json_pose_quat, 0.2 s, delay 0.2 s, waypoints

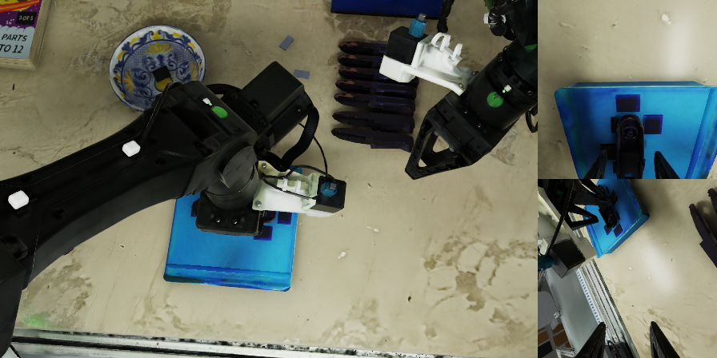R 258 -130 138, -35 55 -76, 60 -49 -63, 39. L 230 66 53, 0 -7 -100, -99 12 0, 40. Camera 3 2 860, 31 4 -95, 1 -100 -4
{"right": {"position": [0.258, -0.130, 0.138], "rotation": [0.343, -0.863, -0.367, 0.055], "gripper": 0.039}, "left": {"position": [0.230, 0.066, 0.053], "rotation": [0.023, 0.664, -0.747, 0.023], "gripper": 0.040}}

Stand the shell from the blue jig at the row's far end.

{"right": {"rotation": [0.345, -0.862, -0.367, 0.055], "gripper": 0.038}, "left": {"position": [0.231, 0.064, 0.038], "rotation": [0.023, 0.668, -0.743, 0.024]}}
